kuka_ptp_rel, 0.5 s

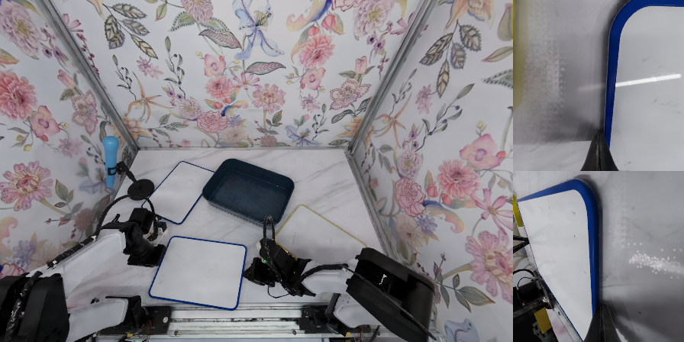R joints 54 83 16 20 -19 70, 128 -27 11, 11 73 -68, -10 -67 -73, 0. L joints -2 75 34 -50 4 6, 169 289 15, -2 -7 -100, -13 -99 7, 0. Camera -62 -58 794, 64 -1 -77, -1 -100 0

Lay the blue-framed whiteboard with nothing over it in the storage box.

R: PTP_REL {A1 -2.68, A2 7.62, A3 -7.36, A4 24.33, A5 -4.72, A6 3.76}
R: GRIP(15.0)
L: PTP_REL {A1 0.00, A2 0.15, A3 0.07, A4 -0.08, A5 0.12, A6 -0.11}
